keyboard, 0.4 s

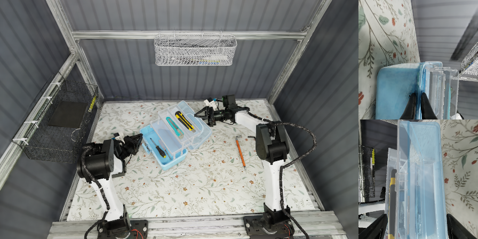R 110 751 620, -94 32 8, 33 92 20, 74. L -204 805 538, 51 16 85, 9 -99 14, 6. Camera 879, 0 77 63, 100 -1 0

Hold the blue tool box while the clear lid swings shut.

R> d1 f2 w1 x19 L> x6
